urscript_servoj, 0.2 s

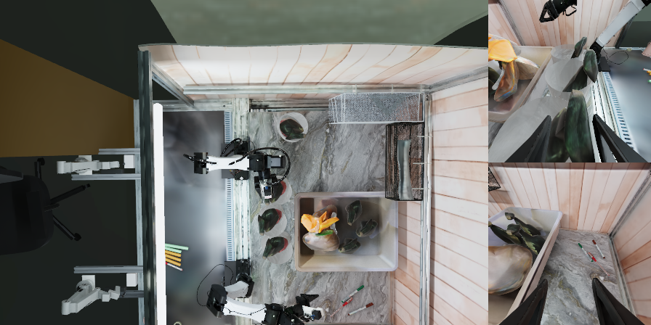R joints -17 58 51 -21 -23 -13, 339 -337 260, 88 16 -44, 17 -99 -1, 60. L joints 0 43 42 -68 66 70, 124 151 215, 13 -91 -39, -99 -13 -2, 59. Camera 44 358 2020, -1 -3 -100, 100 -2 -1
servoj([-0.2886, 1.0205, 0.8933, -0.3749, -0.4077, -0.2239]) # right
rq_move(93) # right
servoj([-0.0057, 0.7572, 0.7269, -1.1917, 1.1483, 1.2174]) # left
rq_move(96) # left

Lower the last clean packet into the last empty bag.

rq_move(94) # right
servoj([-0.0007, 0.8208, 0.9251, -1.3498, 1.1567, 1.2473]) # left
rq_move(92) # left
